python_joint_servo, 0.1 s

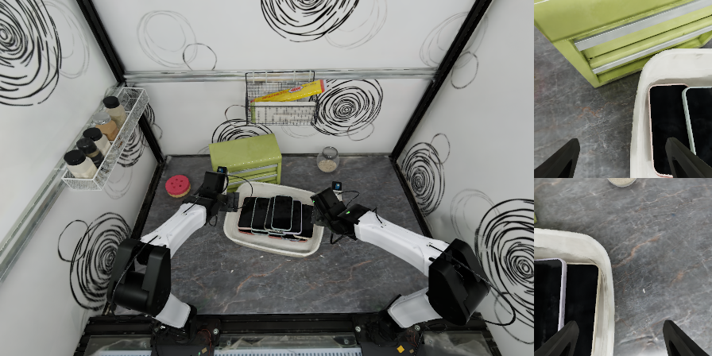R joints 35 86 58 -33 28 39, 335 -165 129, 63 -14 -77, -20 -98 1, 79. L joints -14 88 59 -19 -5 -5, 405 212 132, 65 -8 -76, -14 -99 -1, 76. Camera -126 64 887, 64 -1 -77, -2 -100 0
right.servo_j([0.613, 1.494, 1.009, -0.570, 0.491, 0.683])
right.gripper.move(0.079)
left.servo_j([-0.247, 1.544, 1.022, -0.339, -0.082, -0.085])
left.gripper.move(0.076)

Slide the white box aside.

right.servo_j([0.636, 1.570, 1.054, -0.643, 0.445, 0.757])
left.servo_j([-0.265, 1.621, 1.083, -0.430, -0.042, -0.062])
left.gripper.move(0.075)
